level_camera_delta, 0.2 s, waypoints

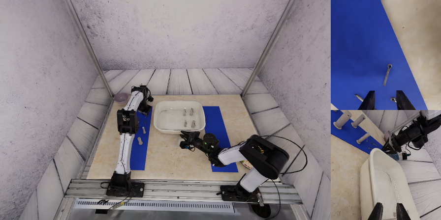R 76 725 436, -74 15 65, 26 -83 49, 15. L -184 822 675, 1 100 5, 88 2 -47, 25. Camera 862, -3 76 65, 100 4 0

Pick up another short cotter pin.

R486512481517483492499 L500500500500500500499
